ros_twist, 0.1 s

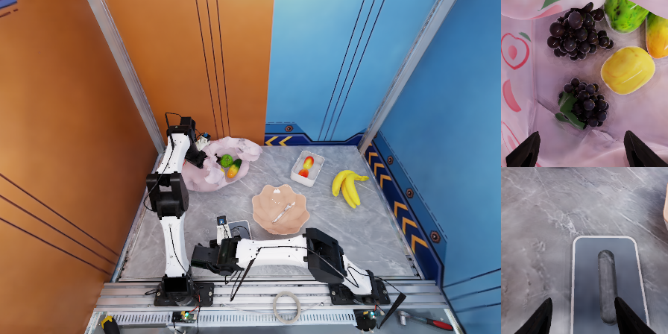R 162 164 90, 66 10 -75, 17 -98 3, 61. L 507 321 152, 29 2 -96, -50 -85 -16, 82. Camera -142 78 876, 65 -1 -76, -1 -100 0

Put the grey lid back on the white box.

right_twist: {linear: {x: 0.003, y: -0.010, z: -0.144}, angular: {x: -0.03, y: 0.00, z: 0.00}}
right_gripper: {position: 0.062}
left_twist: {linear: {x: 0.000, y: 0.000, z: 0.000}, angular: {x: 0.00, y: 0.00, z: 0.00}}
left_gripper: {position: 0.081}
